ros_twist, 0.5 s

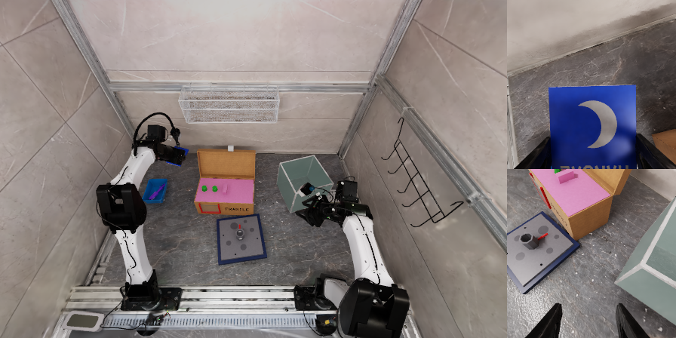R 269 -243 200, 46 61 -65, 79 -61 -1, 50. L 555 305 186, 59 -9 -80, -27 -96 -9, 71. Camera -131 -48 905, 65 -1 -76, 0 -100 1

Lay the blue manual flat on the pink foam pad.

right_twist: {linear: {x: 0.000, y: 0.000, z: 0.000}, angular: {x: 0.00, y: 0.00, z: 0.00}}
right_gripper: {position: 0.050}
left_twist: {linear: {x: -0.022, y: -0.009, z: 0.120}, angular: {x: -0.13, y: -0.15, z: 0.27}}
left_gripper: {position: 0.066}
